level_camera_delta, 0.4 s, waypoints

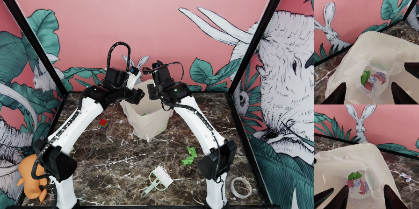R 0 587 572, -22 64 74, 96 0 28, 54. L -97 607 571, 42 63 65, 84 -1 -54, 69. Camera 912, 0 78 63, 100 0 0

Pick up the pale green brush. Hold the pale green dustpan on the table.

R500500431485515505499 L441484471497478501498
